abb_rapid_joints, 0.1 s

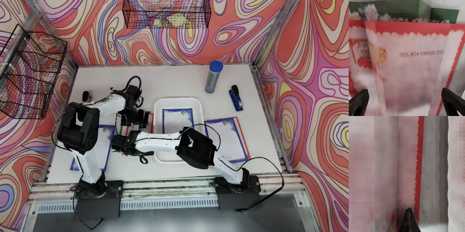R joints 73 135 105 -61 20 74, 186 106 17, 33 -10 -94, -3 -99 10, 0. L joints -22 110 69 -45 7 -19, 317 153 24, 2 -15 -99, -5 -99 15, 91. Camera -128 -10 900, 49 -3 -87, -3 -100 1
T_ROB_R: MoveAbsJ [73.0,134.7,104.7,-60.6,19.8,73.8], vmax, fine, tool0;
T_ROB_R: g_MoveTo 0.0;
T_ROB_L: MoveAbsJ [-21.9,109.6,68.5,-44.8,7.3,-18.5], vmax, fine, tool0;
T_ROB_L: g_MoveTo 90.8;

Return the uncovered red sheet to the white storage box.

T_ROB_R: MoveAbsJ [72.8,135.9,104.3,-60.1,18.4,73.6], vmax, fine, tool0;
T_ROB_L: MoveAbsJ [-22.4,110.0,68.3,-44.8,9.4,-19.2], vmax, fine, tool0;
T_ROB_L: g_MoveTo 51.0;
